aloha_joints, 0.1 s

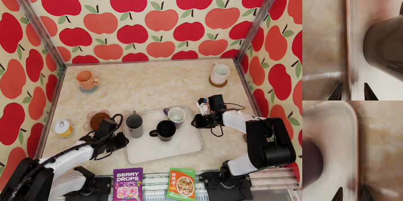R joints 5 85 34 -18 -23 6, 275 -211 20, 29 41 -87, 13 -91 -39, 28. L joints -30 65 19 -14 12 -46, 193 149 21, 32 -43 -84, 12 -87 49, 30. Camera -135 20 890, 54 -1 -84, -4 -100 -2
[-0.530, 1.132, 0.335, -0.238, 0.205, -0.795, 0.33, 0.095, 1.492, 0.602, -0.312, -0.398, 0.098, 0.31]

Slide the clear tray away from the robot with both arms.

[-0.527, 1.136, 0.338, -0.266, 0.205, -0.791, 0.29, 0.095, 1.492, 0.602, -0.313, -0.398, 0.098, 0.28]
